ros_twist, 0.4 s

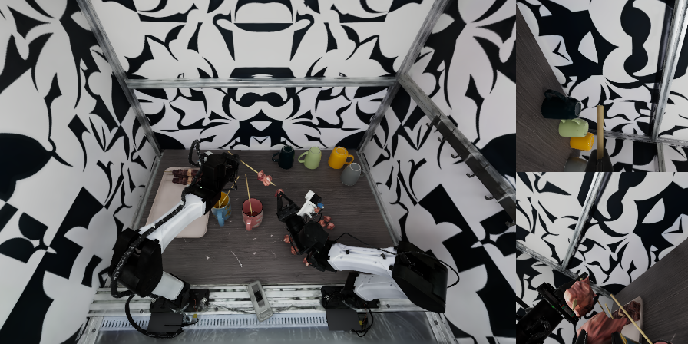R 280 -56 259, 93 36 11, 27 -44 -85, 17. L 445 107 280, 91 -33 -25, 20 -18 96, 3. Camera -128 41 909, 62 -2 -78, -2 -100 1

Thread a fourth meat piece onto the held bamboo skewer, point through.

right_twist: {linear: {x: 0.003, y: 0.005, z: 0.000}, angular: {x: -0.02, y: -0.01, z: 0.00}}
right_gripper: {position: 0.014}
left_twist: {linear: {x: 0.000, y: 0.000, z: 0.000}, angular: {x: 0.00, y: 0.00, z: 0.00}}
left_gripper: {position: 0.000}
